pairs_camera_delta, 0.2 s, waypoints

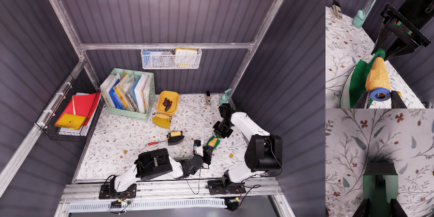R 362 175 862, 1 62 78, 72 54 -44, 24. L 282 241 808, 71 -48 51, 60 5 -80, 26. Camera 883, 0 -63 -78

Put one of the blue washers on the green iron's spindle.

R: position x=-3 y=+1 z=-1 rotation rx=-0.3 ry=-0.4 rz=+0.1 grip=-9 | L: position x=+0 y=-3 z=+3 rotation rx=-14.6 ry=+14.0 rz=-7.3 grip=-5
